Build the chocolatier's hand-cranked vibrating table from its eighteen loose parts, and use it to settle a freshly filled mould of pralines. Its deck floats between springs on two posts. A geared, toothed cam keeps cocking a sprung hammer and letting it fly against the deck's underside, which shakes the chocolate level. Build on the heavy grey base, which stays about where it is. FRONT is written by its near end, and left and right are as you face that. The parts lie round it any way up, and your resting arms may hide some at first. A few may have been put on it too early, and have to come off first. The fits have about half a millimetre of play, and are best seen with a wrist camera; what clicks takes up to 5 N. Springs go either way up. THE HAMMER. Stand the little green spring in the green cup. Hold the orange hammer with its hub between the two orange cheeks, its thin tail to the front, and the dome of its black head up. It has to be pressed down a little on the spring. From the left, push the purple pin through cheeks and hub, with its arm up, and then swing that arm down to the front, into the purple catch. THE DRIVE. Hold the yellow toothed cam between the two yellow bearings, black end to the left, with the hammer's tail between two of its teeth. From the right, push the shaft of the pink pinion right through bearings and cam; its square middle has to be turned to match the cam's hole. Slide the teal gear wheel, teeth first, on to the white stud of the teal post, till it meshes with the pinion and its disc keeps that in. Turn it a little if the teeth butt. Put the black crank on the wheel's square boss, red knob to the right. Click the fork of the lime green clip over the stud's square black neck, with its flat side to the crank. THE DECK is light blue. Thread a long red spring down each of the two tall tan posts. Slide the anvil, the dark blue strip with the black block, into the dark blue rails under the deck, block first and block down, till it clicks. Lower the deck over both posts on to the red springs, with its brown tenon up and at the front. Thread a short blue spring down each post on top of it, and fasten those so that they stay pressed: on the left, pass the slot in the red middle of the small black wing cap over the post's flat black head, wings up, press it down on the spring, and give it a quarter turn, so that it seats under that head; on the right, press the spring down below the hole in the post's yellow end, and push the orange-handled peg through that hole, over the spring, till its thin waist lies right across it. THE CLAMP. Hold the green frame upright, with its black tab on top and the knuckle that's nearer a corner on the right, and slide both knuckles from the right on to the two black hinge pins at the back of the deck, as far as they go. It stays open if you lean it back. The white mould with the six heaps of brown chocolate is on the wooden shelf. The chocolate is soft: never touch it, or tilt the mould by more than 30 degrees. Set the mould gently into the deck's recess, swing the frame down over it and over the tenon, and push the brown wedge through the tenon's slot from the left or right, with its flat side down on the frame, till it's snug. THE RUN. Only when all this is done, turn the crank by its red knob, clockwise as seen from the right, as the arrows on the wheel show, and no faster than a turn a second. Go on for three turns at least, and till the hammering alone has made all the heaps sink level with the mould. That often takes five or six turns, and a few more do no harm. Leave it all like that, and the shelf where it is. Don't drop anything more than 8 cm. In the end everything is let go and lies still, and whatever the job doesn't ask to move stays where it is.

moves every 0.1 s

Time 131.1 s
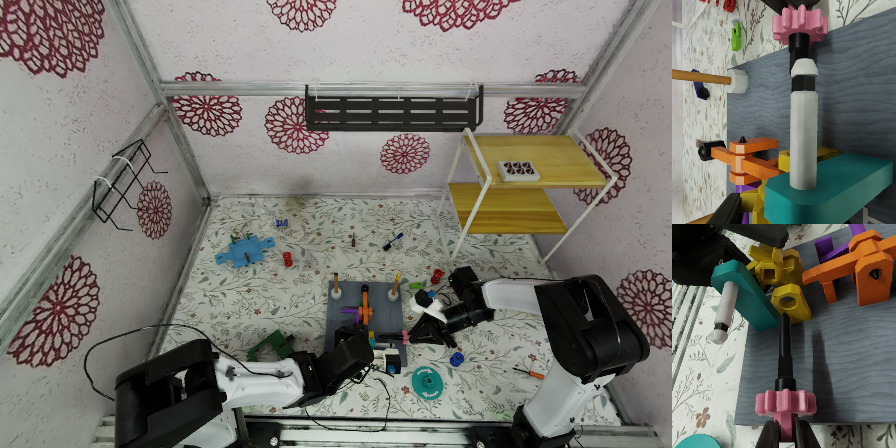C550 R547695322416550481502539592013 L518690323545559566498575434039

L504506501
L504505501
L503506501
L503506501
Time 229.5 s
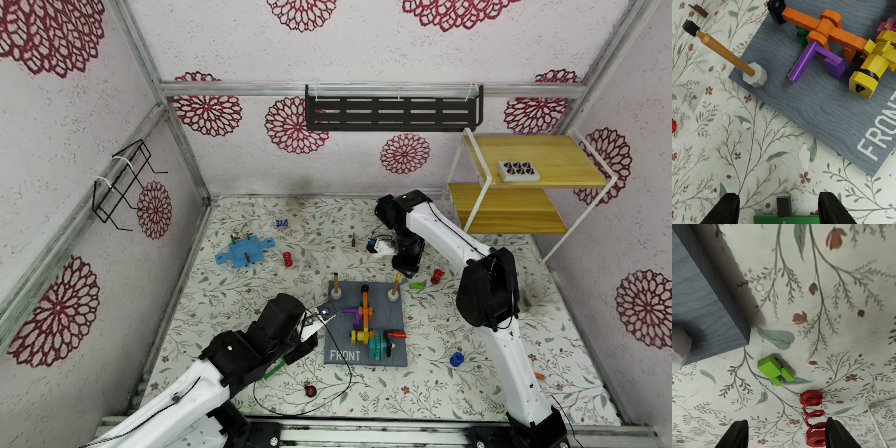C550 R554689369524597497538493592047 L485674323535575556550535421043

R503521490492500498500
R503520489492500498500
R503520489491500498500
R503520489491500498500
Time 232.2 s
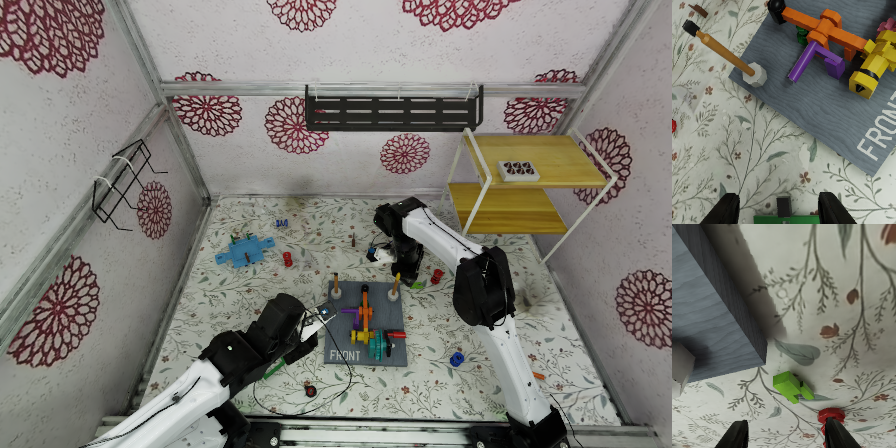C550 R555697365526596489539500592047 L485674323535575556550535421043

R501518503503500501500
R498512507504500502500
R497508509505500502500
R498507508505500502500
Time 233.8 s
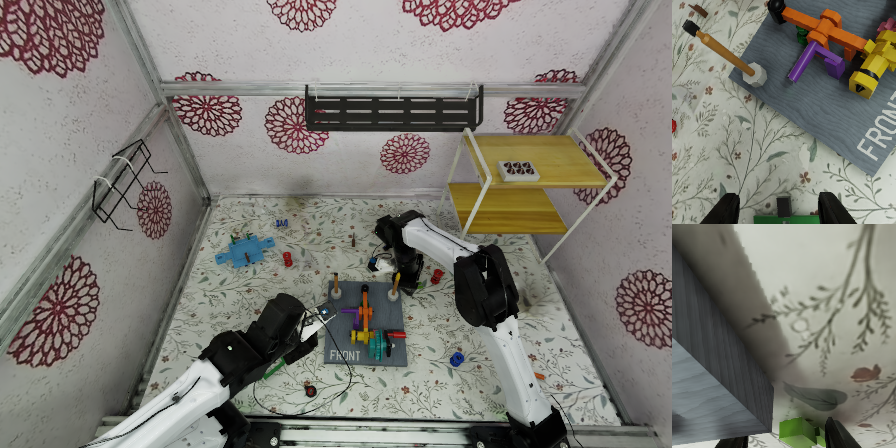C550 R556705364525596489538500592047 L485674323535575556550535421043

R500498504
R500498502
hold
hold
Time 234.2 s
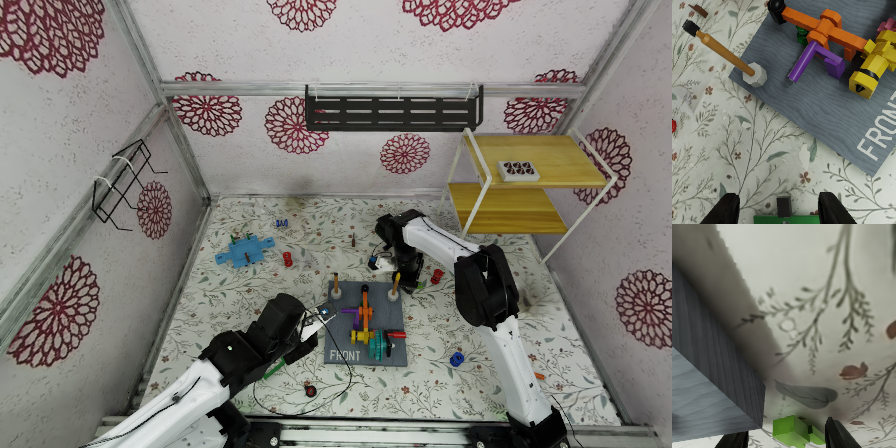C550 R556705365525596490538499592047 L485674323535575556550535421043

hold
R500500499500500500460
R500500499500500500460
R500500500500500500474
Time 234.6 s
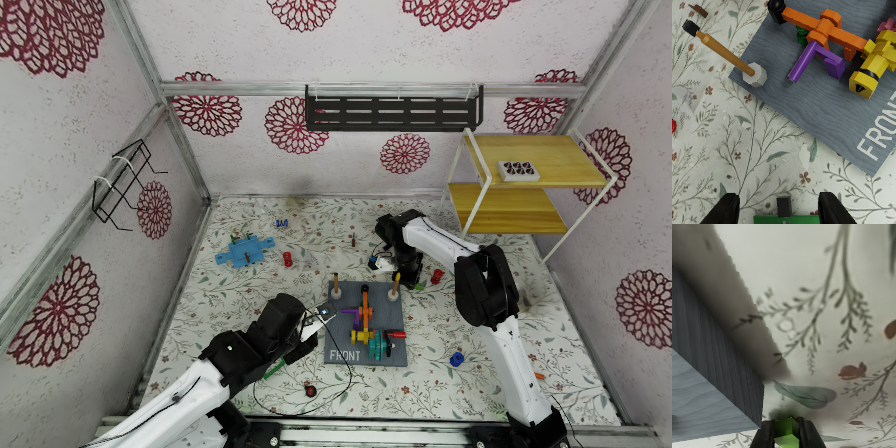C550 R556705365525596490538499592017 L485674323535575556550535421043

R500500499500500500484
R500500499499500500484
R500500499499500500484
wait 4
R503493497498500499490
R506486495497500499490
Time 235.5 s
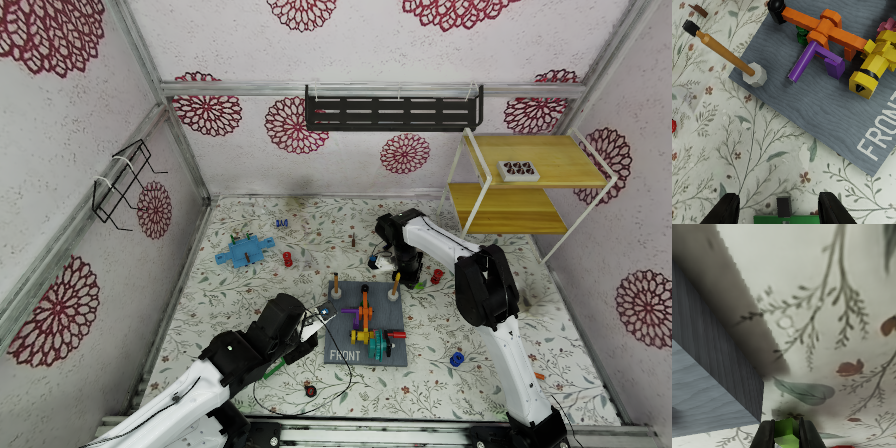C550 R556704365525596491538499592017 L485674323535575556550535421043

R507477496497500499490
R508471498
R508467502500500500490
R508468503502500501490
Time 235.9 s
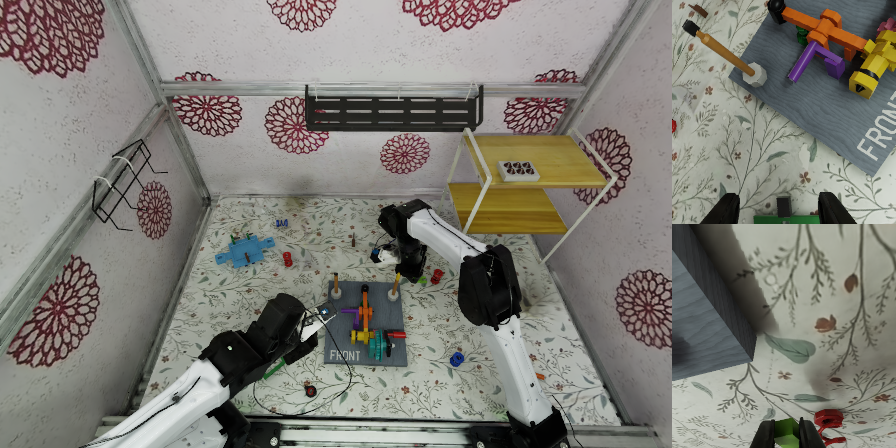C550 R557696366525596491538499592017 L485674323535575556550535421043

R515478495503501501490
R522488489504502501490
R530500480503502501490
R531510480503502501490
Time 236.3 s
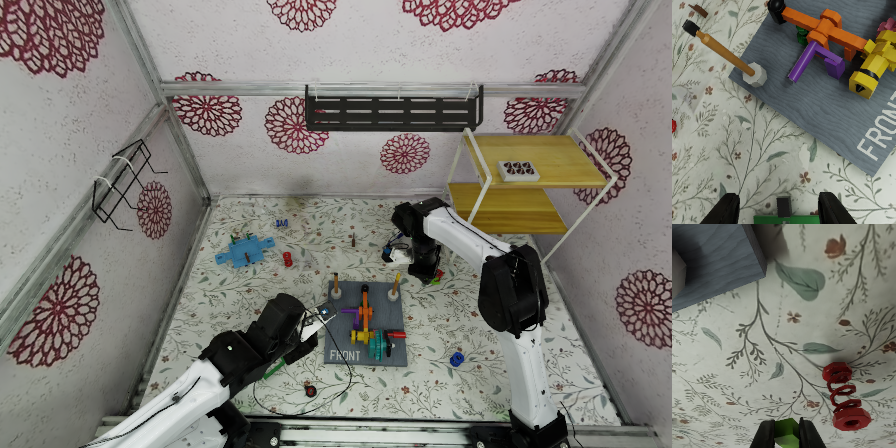C550 R565691360524597491540499591017 L485674323535575556550535421043

R529515483504502501490
R527517484504502501490
R526517483504501500490
R525515483503501500490
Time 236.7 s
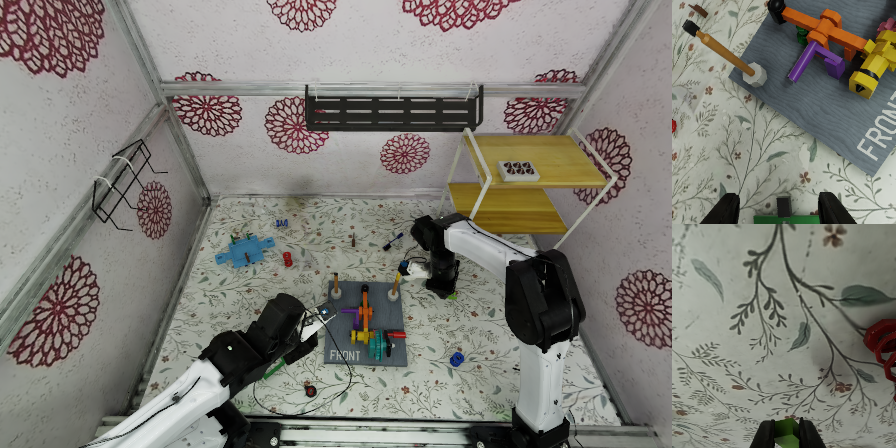C550 R575694351524597490543499590017 L485674323535575556550535421043

R518511490503500500490
R514512492
R512513493502500500490
R513513490
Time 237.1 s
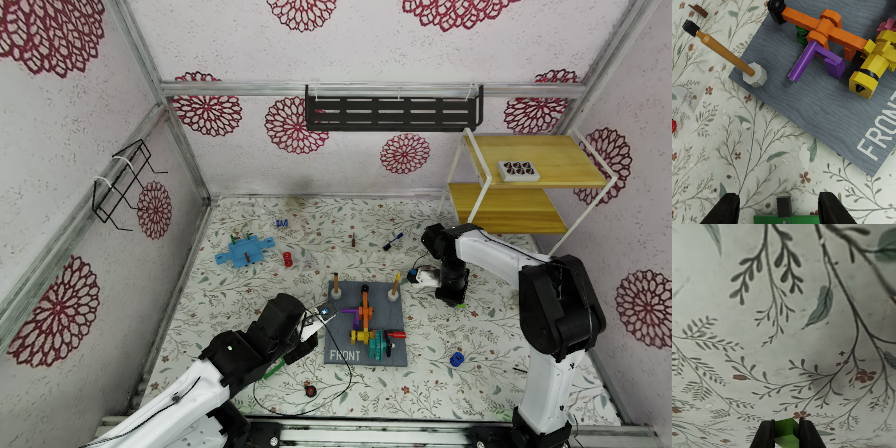C550 R580697346523597490544499590017 L485674323535575556550535421043

R511511493
R507512495501500500490
R504512497
R503513498500500499490
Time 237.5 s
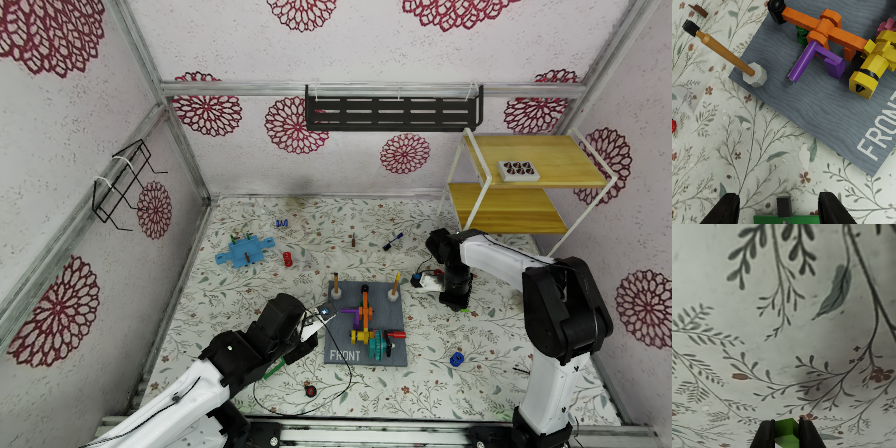C550 R582699345523597490544498590017 L485674323535575556550535421043

R502513498
R502514498
R503515496
R503515495498501499490
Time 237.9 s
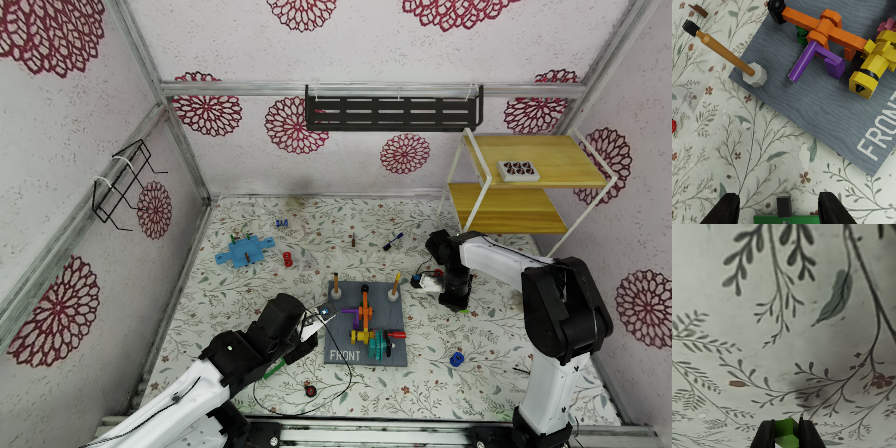C550 R582700345523597491544498590017 L485674323535575556550535421043

R503514494497501498490
R503513495497500498490
R503512495497501498490
R503512495497501499490
R503512495497501499490
R503512495497501498490
R503512495497500498490
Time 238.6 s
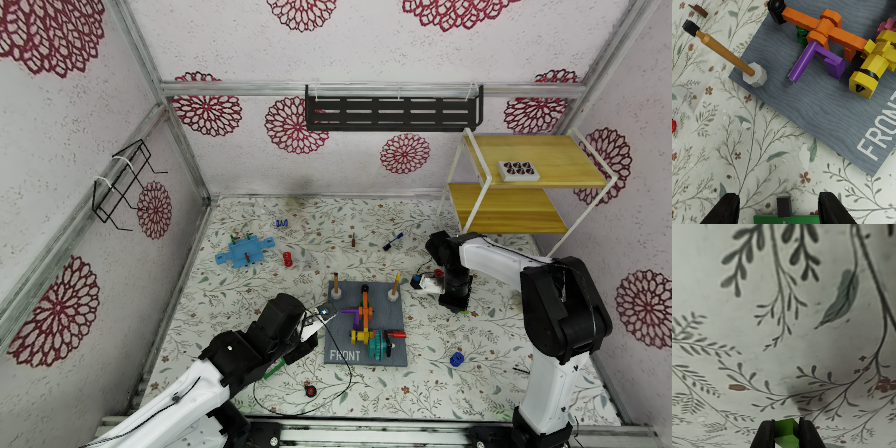C550 R582701344523597490544498590017 L485674323535575556550535421043

R502510496
R501505498
hold
hold
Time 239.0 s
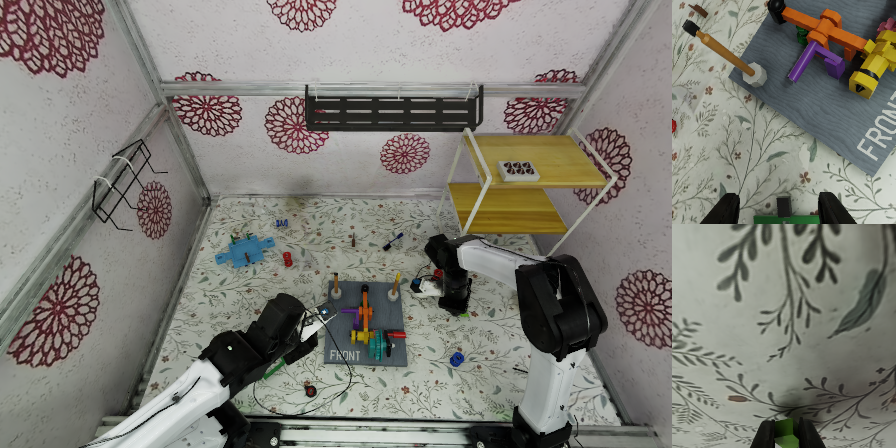C550 R583703344524596489544499590017 L485674323535575556550535421043

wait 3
R499502499
R499504499
R499506500
R499508500
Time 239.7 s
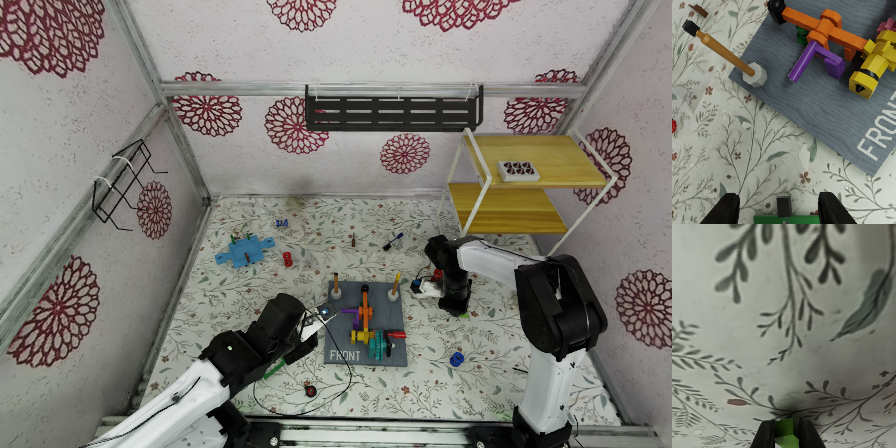C550 R583704343525596489544499590017 L485674323535575556550535421043

R499507500
R499505500
R499503501
R499503501
R499503501
R499503501
R499503500
R499503500
R500500500
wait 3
R501500500500500500514
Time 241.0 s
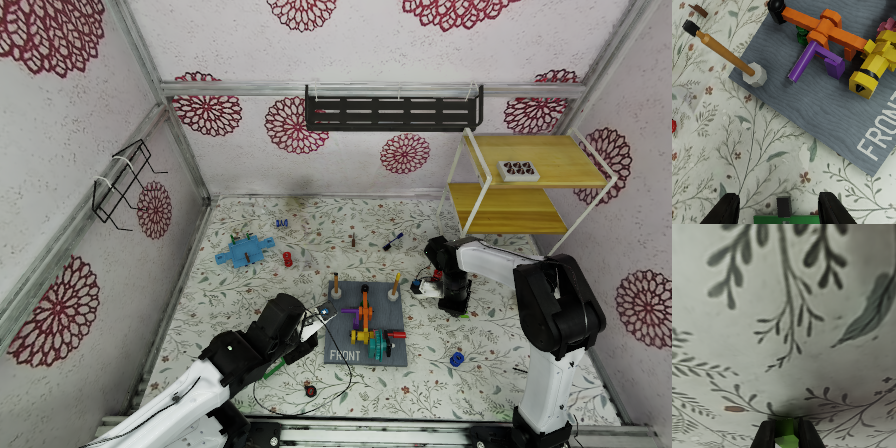C550 R583705343525596489544499590017 L485674323535575556550535421043

R502501501500501500514
R502501501500501500512
R501498500
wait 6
R500498500501494500500
R500498502501489499500
